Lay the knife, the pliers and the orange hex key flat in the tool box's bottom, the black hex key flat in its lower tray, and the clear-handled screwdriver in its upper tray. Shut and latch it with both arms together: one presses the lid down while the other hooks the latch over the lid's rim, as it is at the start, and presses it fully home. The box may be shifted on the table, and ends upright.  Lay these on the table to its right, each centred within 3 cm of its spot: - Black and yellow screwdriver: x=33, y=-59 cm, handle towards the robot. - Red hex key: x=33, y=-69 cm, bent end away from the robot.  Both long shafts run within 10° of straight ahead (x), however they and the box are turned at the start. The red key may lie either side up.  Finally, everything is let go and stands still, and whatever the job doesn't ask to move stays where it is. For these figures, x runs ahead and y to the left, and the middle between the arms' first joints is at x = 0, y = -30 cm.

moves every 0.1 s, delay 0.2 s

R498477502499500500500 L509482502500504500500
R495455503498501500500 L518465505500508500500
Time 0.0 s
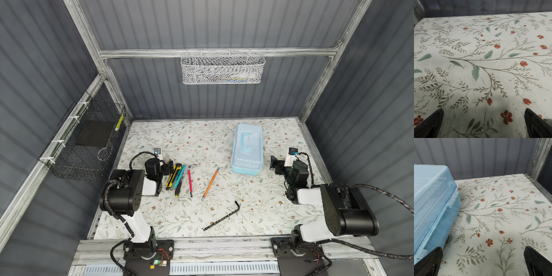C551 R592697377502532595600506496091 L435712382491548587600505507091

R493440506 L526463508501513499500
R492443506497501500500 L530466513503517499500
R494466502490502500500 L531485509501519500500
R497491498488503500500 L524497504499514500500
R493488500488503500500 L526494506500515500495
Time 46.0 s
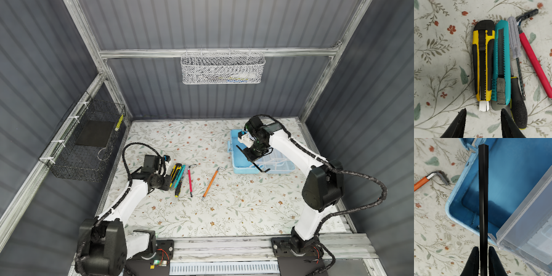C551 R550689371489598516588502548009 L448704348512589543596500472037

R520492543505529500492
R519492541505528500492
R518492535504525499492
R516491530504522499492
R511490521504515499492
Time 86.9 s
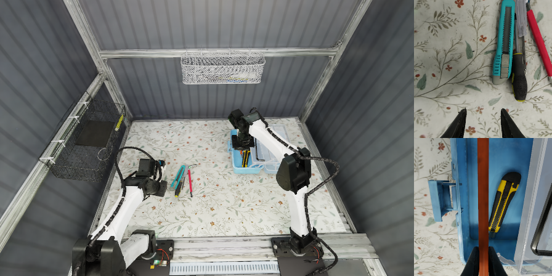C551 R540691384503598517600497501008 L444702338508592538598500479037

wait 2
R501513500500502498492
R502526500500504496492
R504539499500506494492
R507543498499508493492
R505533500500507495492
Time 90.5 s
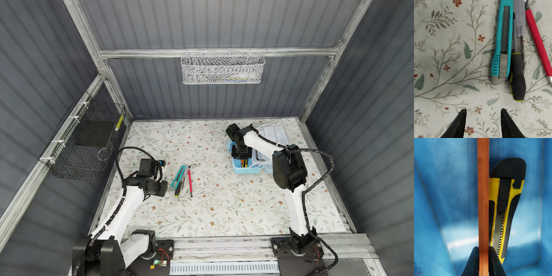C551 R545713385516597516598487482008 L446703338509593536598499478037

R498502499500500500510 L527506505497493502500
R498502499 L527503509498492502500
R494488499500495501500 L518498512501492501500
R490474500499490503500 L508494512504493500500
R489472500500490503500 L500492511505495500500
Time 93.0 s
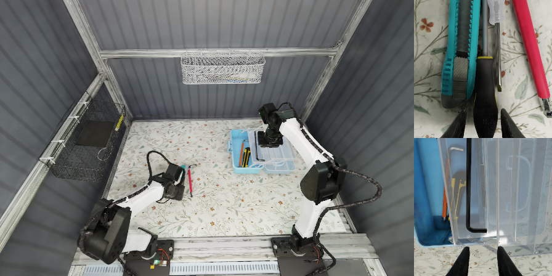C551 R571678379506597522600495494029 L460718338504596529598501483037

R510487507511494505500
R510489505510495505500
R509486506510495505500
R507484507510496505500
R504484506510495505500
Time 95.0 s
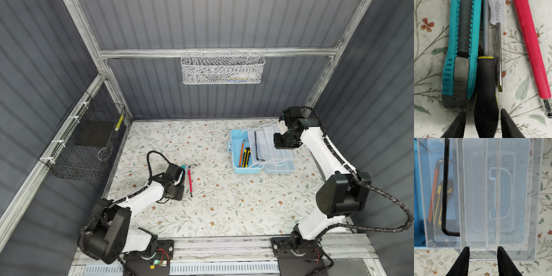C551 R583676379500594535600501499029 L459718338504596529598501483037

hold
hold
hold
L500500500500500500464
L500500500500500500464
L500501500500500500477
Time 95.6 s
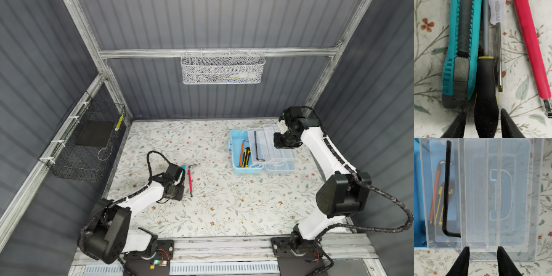C551 R583676379499593536600501499029 L459718338504596529598501483024

L500500500500500500477
L500500500500500500477
L499500488
L497499476
L495492467
L493484463
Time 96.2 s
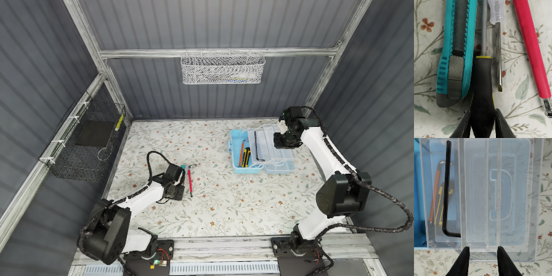C551 R583676379499593536600501499029 L460718337504595529598501482024

L497466473
L500453481
L519448487498496501490
L537446491499494501490
L543460490499493501490
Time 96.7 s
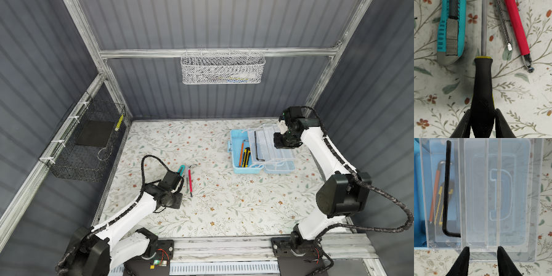C551 R583676379499593536600501499029 L461706326506595529598500479024

L536474491498490502490
L530481494499488502490
L520484498500489502490
L525487500502490500490
L529491500502490500490
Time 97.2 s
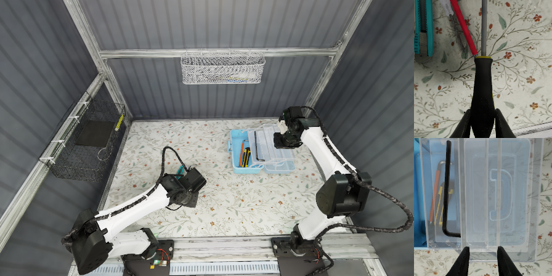C551 R583676379499593536600501499029 L479697322505596526598501479024

L537494499502491500490
L530493501503492500490
L530495502504492499490
L533497502504492499490
L540500502504493499490
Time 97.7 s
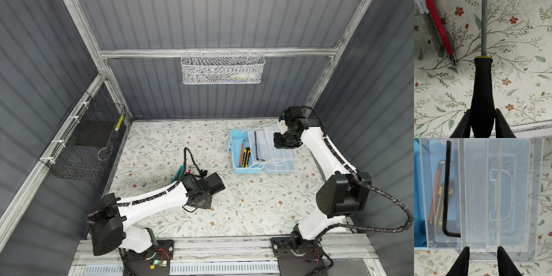C551 R583676379499593536600501499029 L492697320502597526599502484024

L533500503503493499490
L533500504504493498490
L535500503504493498490
L543502502504494498490
L534501502504494498490
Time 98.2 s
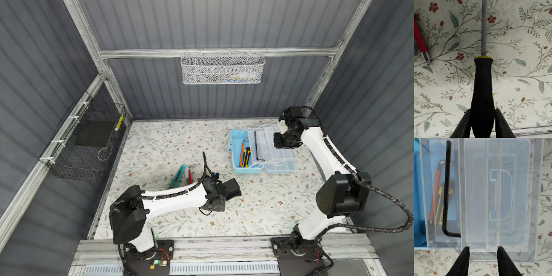C551 R583676379499593536600501499029 L505700318499597526599504489024

L534501503504494498490
L534501503504494498490
L541503502503494499490
L531502501503495500490
L519509501503495500490
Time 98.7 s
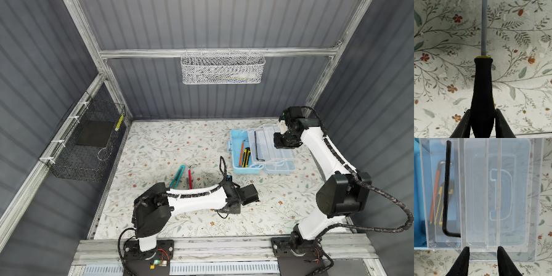C551 R583676379499593536600501499029 L521704317500596527600502492024

L508512502503496500490
L506515504503496500490
L506517504503497501490
L504516503502498501490
L501513503502498501490
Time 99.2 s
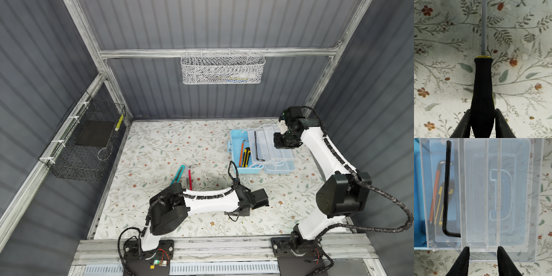C551 R583676379499593536600501499029 L529711317500596527600501495024

L499510503502498501490
L499509502502498501490
L498510502502499501490
L497510502502499502490
L497510502502499502490
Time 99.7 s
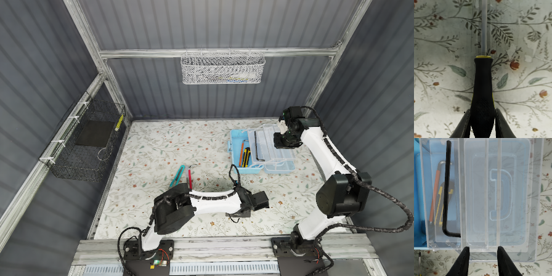C551 R583676379499593536600501499029 L530715317500596527600501496024

L498506503502499502490
L497504502502499502490
L497501502502499502490
L497501502502499502490
L496501502502499502490
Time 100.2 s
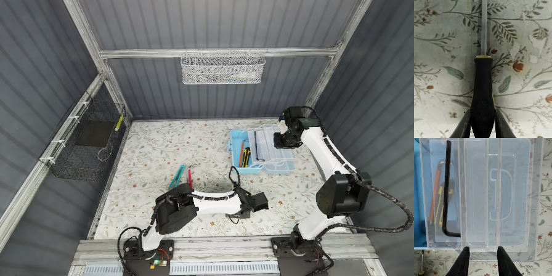C551 R583676379499593536600501499029 L530717317500596527600501496024

L496501502502499502490
L496501502502499502490
L497501501
L497501500
L497500500
L498500500
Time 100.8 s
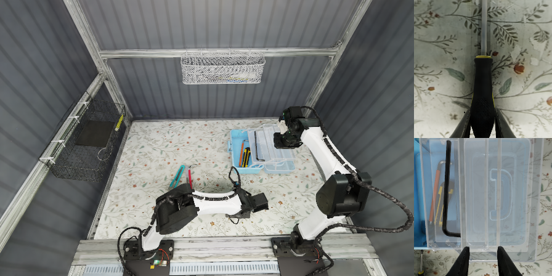C551 R583676379499593536600501499029 L530718317499596529600502497024

L498500500
hold
L499499500500500500518
L500499500500500500518
L500499500500500500516
hold
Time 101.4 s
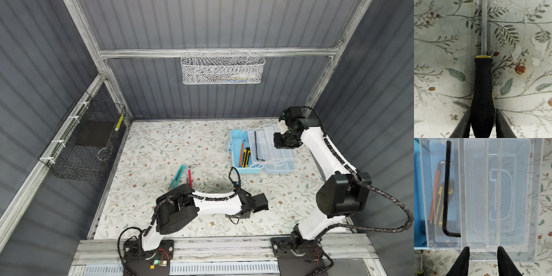C551 R583676379499593536600501499029 L530718317499595530600502497040

hold
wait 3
L501483500
L501466500
L494454506500501499500
L487446512500502497500
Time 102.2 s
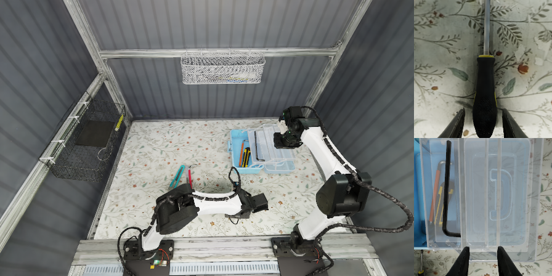C551 R583676379499593536600501499029 L529717317497596529600504497040

L472458518499504498500
L465471523498505498500
L460487524497506499500
L473496514497506499500
L478496513497508498500
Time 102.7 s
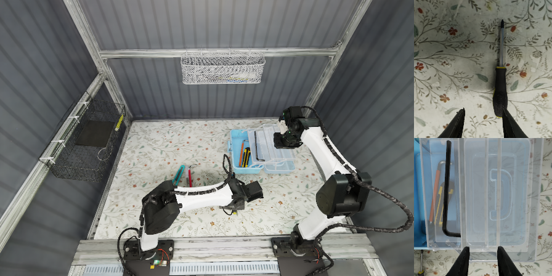C551 R583676379499593536600501499029 L520704323497595530600504496040

L480494517498508495500
L474493521498509494500
L482491518499507494500
L484492518499508494500
L483494519499509494500
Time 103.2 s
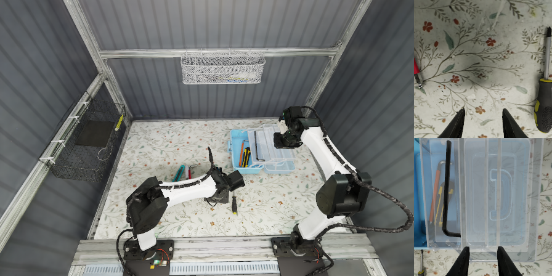C551 R583676379499593536600501499029 L504706331494597525599508493040

L474495521498509495500
L482493518500507494500
L484492518500509494500
L482493519500510494500
L475494523500510494500
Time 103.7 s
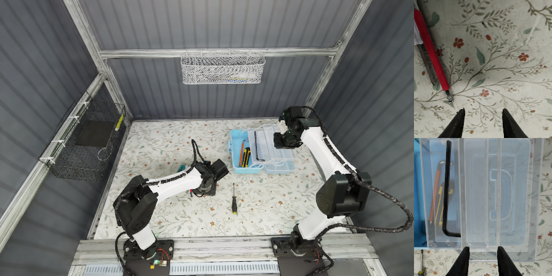C551 R583676379499593536600501499029 L494706337496597523599507488040

L482494519501508494500
L484493519501509494500
L482493521501510494500
L475494525501509494500
L482494520502508494500
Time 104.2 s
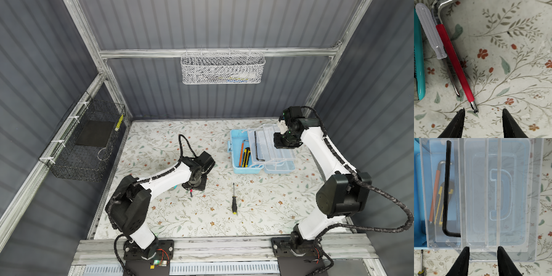C551 R583676379499593536600501499029 L483707343497598520598506482040

L484493519502509494505
L481493522502510494505
L477493525502510494500
L482493523503508495500
L489493521503509495500
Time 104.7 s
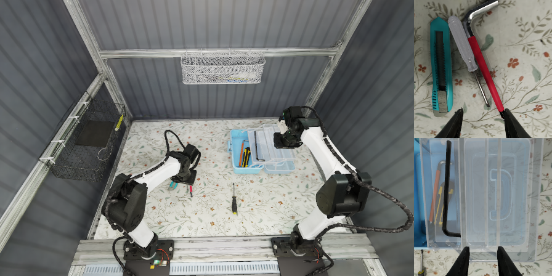C551 R583676379499593536600501499029 L470707350499599516597504478045

L493493521503509495500
L493493522503508495500
L493494521503506495500
L495494518503506495500
L498494516503505495500
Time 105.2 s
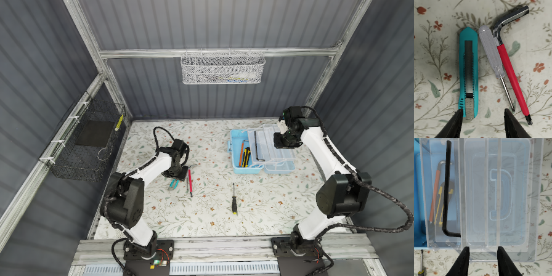C551 R583676379499593536600501499029 L462707355501599516596503473045

L499494515503505496500
L499494515503504496500
L499494515503504496500
L498494515503503496500
L500494513503503496500
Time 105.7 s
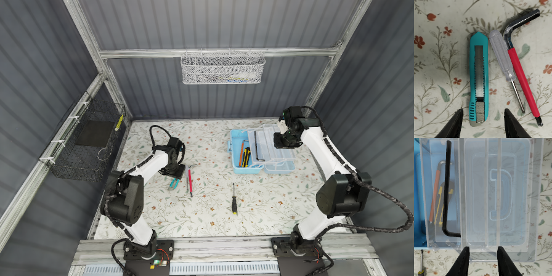C551 R583676379499593536600501499029 L459707357502599515595503470045

L502494511503503496500
L504494510503503496500
L505494510503502496500
L505494510503502496500
L504494510503501495500
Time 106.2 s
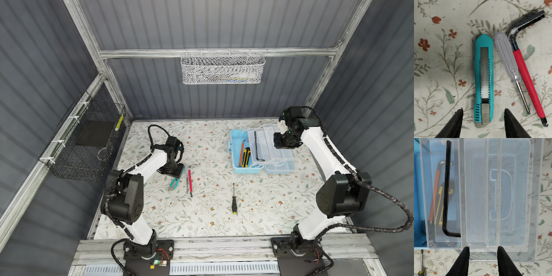C551 R583676379499593536600501499029 L457707358502599515595503469045

L504495509502501496500
L503497507502501497500
L503498504
L502499502
hold
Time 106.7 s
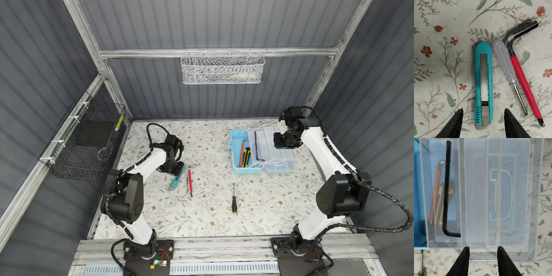C551 R583676379499593536600501499029 L458706360505598516595500468045

hold
hold
hold
hold
hold
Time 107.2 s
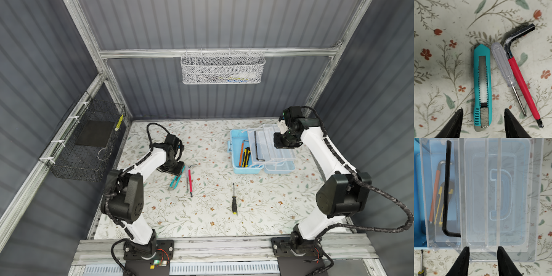C551 R583676379499593536600501499029 L458706361506598517594500467045

L499510500
L500519500
L499525499499499500500
L499523497
L499520498
L499517499
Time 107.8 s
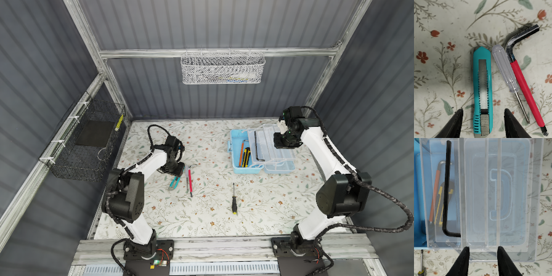C551 R583676379499593536600501499029 L458710361506598518594500467045

L499518498499498501500
L499518496
L499517496
L499516496
L499516496
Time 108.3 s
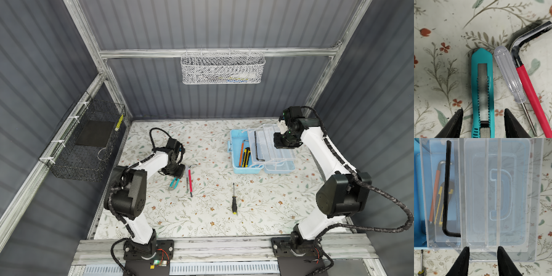C551 R583676379499593536600501499029 L459714362507598519595500467045

L499515496
L499512495
L499509495
L499508495
L498507494
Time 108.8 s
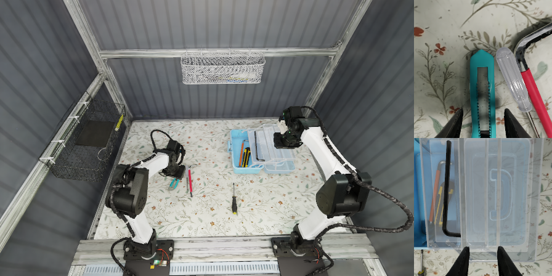C551 R583676379499593536600501499029 L459717362507598519595500467045

L498508493
L498507494
L499505496
hold
hold
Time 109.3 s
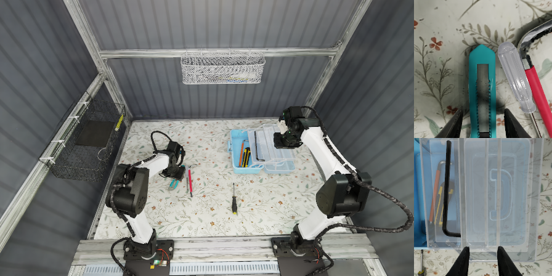C551 R583676379499593536600501499029 L458719361506598517595500469045

hold
hold
L500499500500500500460
L500499500500500500460
L500499500500500500472
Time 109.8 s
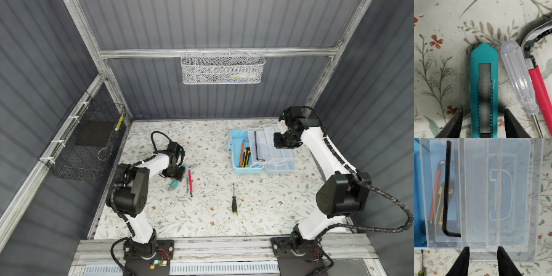C551 R583676379499593536600501499029 L458719361505598517595500469037

L500499500500500499472
L500499500500500500472
L500484500
L501469500
L510454498501498499490
L520442498503496499490
L533451493503494499490
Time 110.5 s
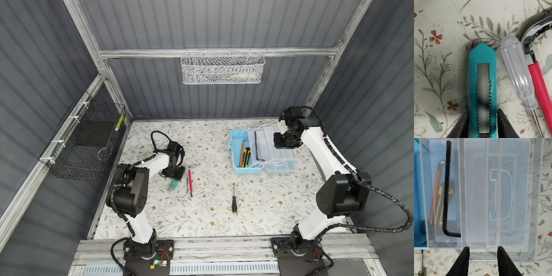C551 R583676379499593536600501499029 L458716360505599515595500470029

L540467488501492500490
L540482485499490500490
L526488489499491500490
L526490493500489500490
L530492494501489501490
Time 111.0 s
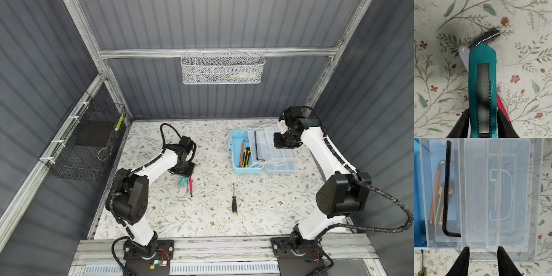C551 R583676379499593536600501499029 L472705357505598517596500473029

L539494493501488501490
L531495494501491500490
L528496495501490500490
L530497495501489501490
L537497495501488501490
